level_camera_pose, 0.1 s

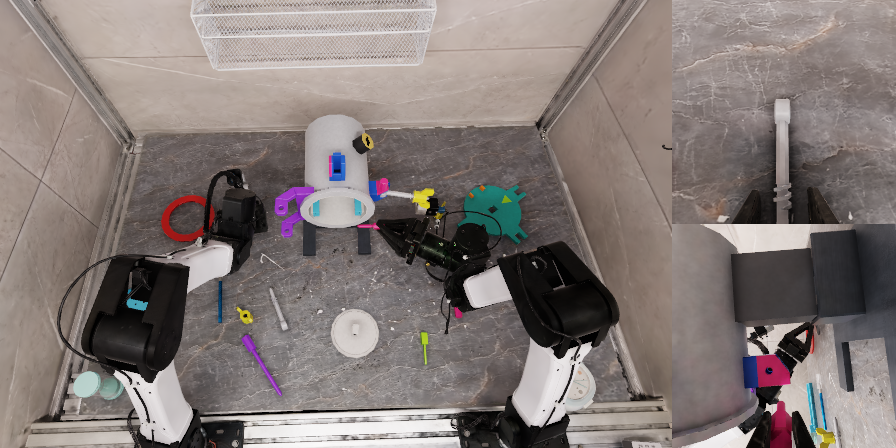R 102 733 368, -88 5 47, 1 100 -9, 13. L -216 809 456, -12 65 75, 99 0 16, 26. Camera 838, 0 89 45, 100 0 0
R525683342412505547501600491013 L446702364488565575599500516026

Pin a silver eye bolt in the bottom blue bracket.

R525683342412505547501600491000 L445703367488563577599500515027
